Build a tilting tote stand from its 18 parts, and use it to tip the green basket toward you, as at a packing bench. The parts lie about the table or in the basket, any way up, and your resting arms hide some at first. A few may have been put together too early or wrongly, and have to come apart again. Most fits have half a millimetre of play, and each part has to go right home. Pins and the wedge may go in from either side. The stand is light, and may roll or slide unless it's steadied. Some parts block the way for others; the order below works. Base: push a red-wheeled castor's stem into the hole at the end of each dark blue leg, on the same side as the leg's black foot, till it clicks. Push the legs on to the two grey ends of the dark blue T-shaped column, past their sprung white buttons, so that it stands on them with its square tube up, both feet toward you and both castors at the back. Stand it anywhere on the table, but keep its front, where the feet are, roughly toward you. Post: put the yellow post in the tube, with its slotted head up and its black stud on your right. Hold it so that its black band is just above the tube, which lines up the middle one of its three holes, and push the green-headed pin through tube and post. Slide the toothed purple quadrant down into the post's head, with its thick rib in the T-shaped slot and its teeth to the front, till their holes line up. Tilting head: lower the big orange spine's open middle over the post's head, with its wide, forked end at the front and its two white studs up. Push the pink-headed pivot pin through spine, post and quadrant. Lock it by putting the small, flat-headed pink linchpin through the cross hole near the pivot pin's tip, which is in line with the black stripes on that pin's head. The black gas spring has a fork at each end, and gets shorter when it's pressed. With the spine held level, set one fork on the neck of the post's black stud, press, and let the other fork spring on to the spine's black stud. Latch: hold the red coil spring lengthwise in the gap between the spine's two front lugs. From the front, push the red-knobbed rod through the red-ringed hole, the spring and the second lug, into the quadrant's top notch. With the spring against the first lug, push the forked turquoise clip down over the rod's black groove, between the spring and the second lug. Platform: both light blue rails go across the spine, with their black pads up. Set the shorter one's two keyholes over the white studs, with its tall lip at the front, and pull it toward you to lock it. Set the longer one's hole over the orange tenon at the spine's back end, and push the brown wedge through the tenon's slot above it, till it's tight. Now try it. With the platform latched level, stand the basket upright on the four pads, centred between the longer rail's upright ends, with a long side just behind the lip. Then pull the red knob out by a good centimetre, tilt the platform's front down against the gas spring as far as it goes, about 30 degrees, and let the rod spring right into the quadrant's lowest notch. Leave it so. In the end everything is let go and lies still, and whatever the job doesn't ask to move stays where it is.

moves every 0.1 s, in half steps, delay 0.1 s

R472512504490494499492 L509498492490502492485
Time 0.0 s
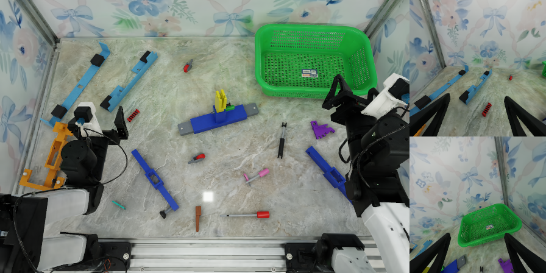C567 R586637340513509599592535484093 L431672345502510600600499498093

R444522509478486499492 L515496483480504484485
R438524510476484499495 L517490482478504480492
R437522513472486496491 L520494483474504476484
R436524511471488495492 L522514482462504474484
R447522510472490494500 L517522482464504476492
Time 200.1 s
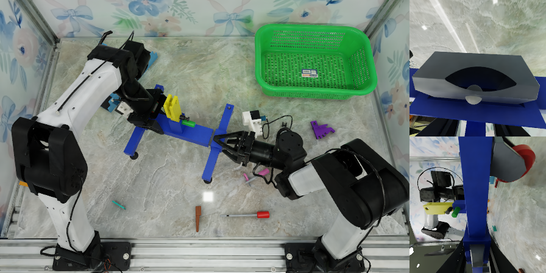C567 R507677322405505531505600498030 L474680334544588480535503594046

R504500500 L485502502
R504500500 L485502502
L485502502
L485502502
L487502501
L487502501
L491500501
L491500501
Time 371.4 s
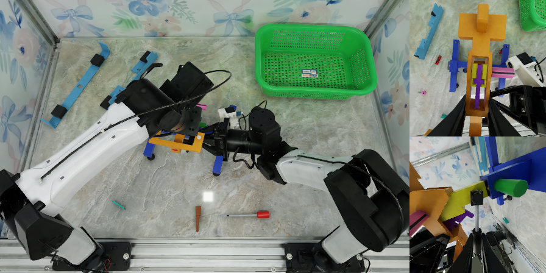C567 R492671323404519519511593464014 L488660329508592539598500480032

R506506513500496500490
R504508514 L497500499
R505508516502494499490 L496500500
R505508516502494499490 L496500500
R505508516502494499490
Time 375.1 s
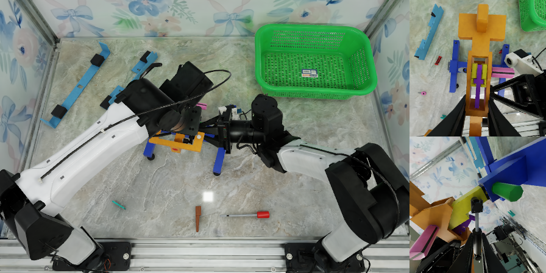C567 R493669326402518512509584447014 L487660329508592539598500480032

R499500494
R500500496
R500500496
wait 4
R501498497501500502490
R501496497501502502490
R500496496
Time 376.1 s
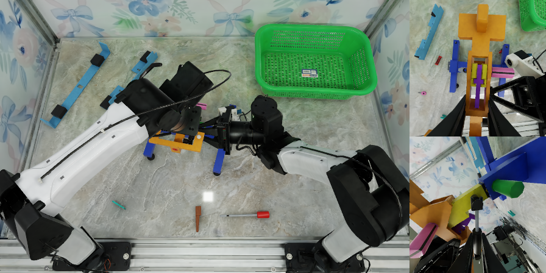C567 R493669326402518513509584447014 L487660329508592539598500479032

R501496497
R499496498
R499498498
hold
hold
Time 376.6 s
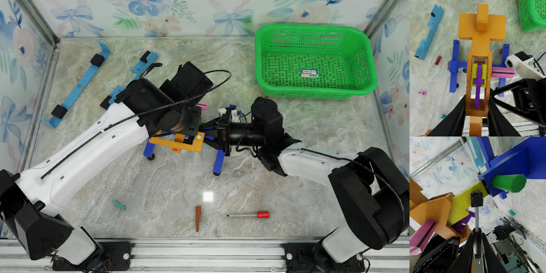C567 R493668325402518513508585447014 L488660329508592539598500479032

hold
hold
R500498500501502502514
R500498500501502502514
R500498500501500502512
R496486500505498504500
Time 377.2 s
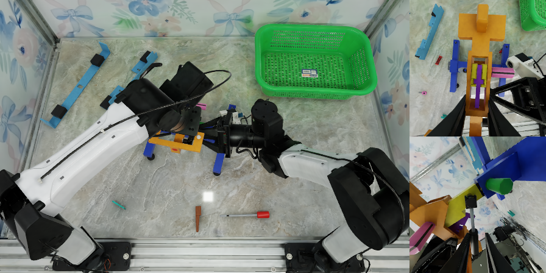C567 R493670325403519515508583445027 L487660329508592539598500479032

R494484499505496504500
R496486500505496504500
R496486500505496504500 L501502497500500500514
R497486502507498503500 L501502497500500500514
R497486502507498503500 L501502497500500500513
R497488502 L508502495
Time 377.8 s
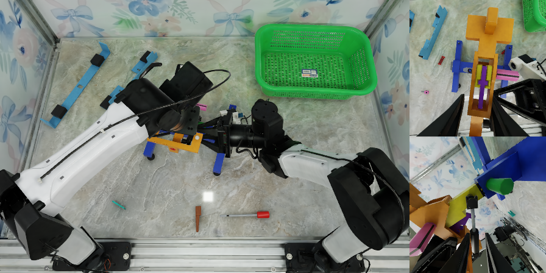C567 R493670325403519515507583445027 L486660330505591540598502481045

R496490500 L512502493498504497500
R497494499 L512502493496504498500
L510502494498504497500
L508502495498504497500
L508502495
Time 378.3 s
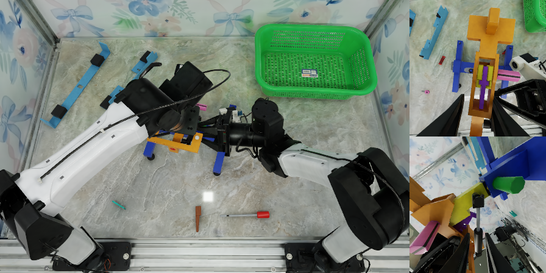C567 R493668325403517515506584447027 L486660330505591540598502482045

L508502497
L506502499
hold
hold
hold
